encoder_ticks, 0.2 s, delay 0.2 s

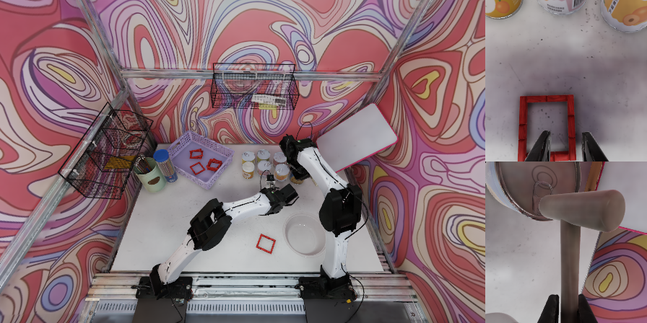R joints 17 117 110 -82 37 -1, 409 -284 179, 20 -57 -80, 23 -76 61, 12. L joints -59 136 110 -42 -30 -53, 356 -110 51, 60 0 -80, 1 -100 2, 28. Camera -101 17 896, 63 0 -78, 0 -100 1
2245,3384,3304,1121,2468,2033,12,1381,3598,3305,1565,1705,1443,28

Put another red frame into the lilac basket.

2247,3372,3295,1133,2473,2032,0,1367,3643,3366,1521,1685,1424,28
